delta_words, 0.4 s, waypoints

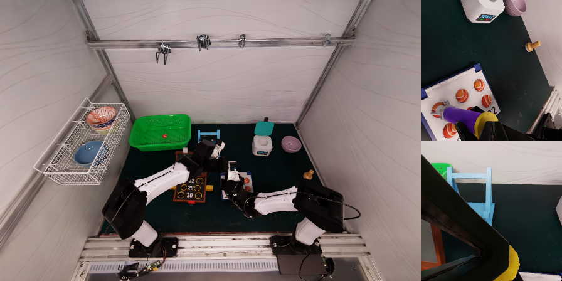R 84 730 429, -11 25 96, 99 2 11, 21. L 76 685 429, 75 58 32, 67 -63 -40, 0. Camera 874, -1 76 65, 100 1 0

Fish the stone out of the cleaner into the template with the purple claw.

R right 3 down 1 tipright 1 close 21 L right 4 up 7 away 2 tipaway 1 tipright 1
